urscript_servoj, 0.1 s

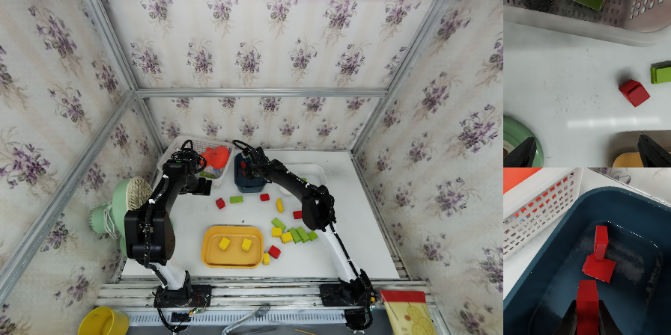R joints 33 147 131 -33 2 2, 534 63 79, 57 35 -74, 53 -85 0, 15. L joints -3 99 83 -60 1 1, 369 287 141, 26 -1 -97, -5 -100 0, 89. Camera -123 64 889, 64 -1 -77, -1 -100 1
servoj([0.5807, 2.5681, 2.2784, -0.5783, 0.0397, 0.0303]) # right
rq_move(212) # right
servoj([-0.0574, 1.7225, 1.4476, -1.0438, 0.0139, 0.0137]) # left
rq_move(0) # left

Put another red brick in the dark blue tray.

servoj([0.5793, 2.5906, 2.2438, -0.5585, 0.0294, 0.0264]) # right
rq_move(255) # right
